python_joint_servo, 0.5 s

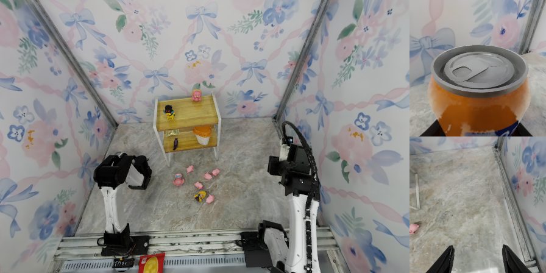R joints -17 51 62 -56 -5 -4, 249 -365 260, 69 -13 -71, -18 -98 0, 55. L joints -6 129 42 72 -65 -14, 412 415 38, 50 86 -13, 86 -50 0, 62. Camera -100 -71 892, 62 1 -78, -3 -100 -3
right.servo_j([-0.294, 0.887, 1.085, -0.979, -0.080, -0.075])
right.gripper.move(0.055)
left.servo_j([-0.101, 2.253, 0.736, 1.256, -1.132, -0.250])
left.gripper.move(0.062)

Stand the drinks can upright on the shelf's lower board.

left.servo_j([-0.128, 1.998, 0.720, 1.079, -1.144, -0.269])
left.gripper.move(0.051)
